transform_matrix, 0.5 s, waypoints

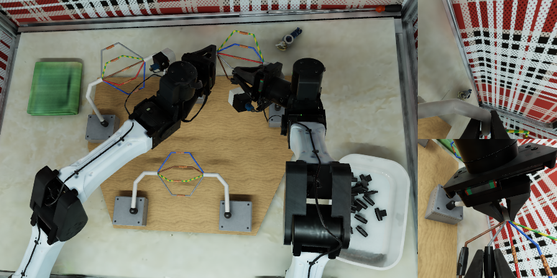R 501 -197 140, 54 81 -21, 59 -20 78, 10. L 555 -134 154, 86 -37 -35, 33 -11 94, 10. Camera 123 -238 942, 26 14 -95, 0 -99 -14
right matrix: -0.596 0.592 0.543 0.501 0.547 -0.196 0.814 -0.197 0.588 0.782 -0.206 0.140; gripper: 0.010
left matrix: 0.384 0.329 0.863 0.555 0.923 -0.109 -0.369 -0.134 -0.028 0.938 -0.346 0.154; gripper: 0.010

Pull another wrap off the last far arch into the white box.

right matrix: -0.173 0.715 0.678 0.369 0.832 -0.263 0.489 -0.325 0.528 0.648 -0.549 0.145; gripper: 0.000
left matrix: 0.379 0.325 0.866 0.555 0.925 -0.106 -0.365 -0.133 -0.027 0.940 -0.341 0.157; gripper: 0.000
